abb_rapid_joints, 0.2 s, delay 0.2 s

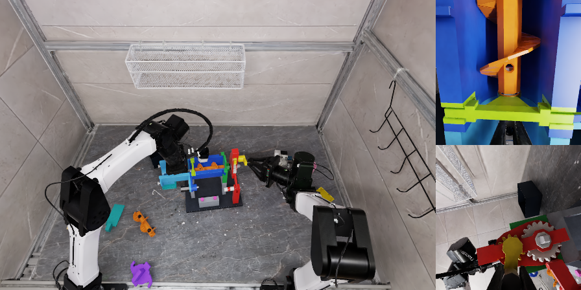R joints -4 89 37 33 -57 86, 384 -192 188, 58 80 -17, -25 -2 -97, 16. L joints -31 119 110 -69 9 50, 377 50 148, 11 -25 -96, -99 -16 -7, 10. Camera -115 -77 873, 65 1 -76, 1 -100 0
T_ROB_R: MoveAbsJ [-4.2,88.6,37.4,33.2,-57.0,85.6], vmax, fine, tool0;
T_ROB_R: g_MoveTo 15.6;
T_ROB_L: MoveAbsJ [-31.0,119.2,110.4,-68.8,8.9,50.0], vmax, fine, tool0;
T_ROB_L: g_MoveTo 9.5;

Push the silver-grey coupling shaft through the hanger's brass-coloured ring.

T_ROB_R: g_MoveTo 13.0;
T_ROB_L: MoveAbsJ [-32.0,120.9,112.6,-69.2,8.8,48.7], vmax, fine, tool0;
T_ROB_L: g_MoveTo 0.0;
